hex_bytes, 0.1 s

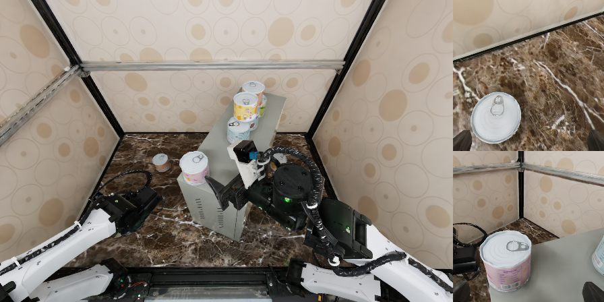R -2 358 249, -69 18 70, 71 -2 71, 97. L -395 649 266, -68 59 42, 46 -9 88, 97. Camera 799, 0 77 64, 100 0 0

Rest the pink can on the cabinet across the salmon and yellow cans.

7FA7E18138097EA7F00007D87DB82D83180A7D6000
